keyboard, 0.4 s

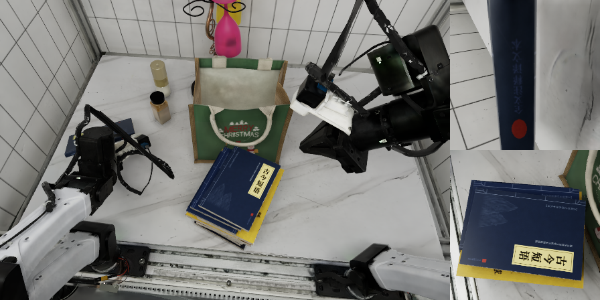R 142 403 271, -62 75 23, 36 1 93, 3. L -322 641 440, -34 48 81, 18 88 -44, 10. Camera 742, 0 84 55, 100 -1 0

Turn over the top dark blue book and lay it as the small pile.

R> d6 f22 s4 k10 e12 j6 z18 L> d3 f36 s2 k4 e1 l1 z20
